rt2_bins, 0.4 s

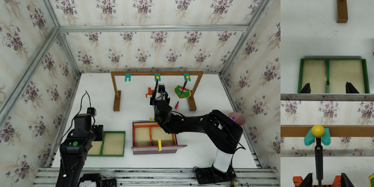R 423 -66 224, 99 -15 2, -15 -99 0, 39. L 239 282 179, 63 -6 -78, -10 -99 0, 46. Camera -109 95 891, 61 -6 -79, -10 -99 0

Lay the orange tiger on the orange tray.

0 145 126 128 128 126 127 155 128 128 128 128 128 128 133
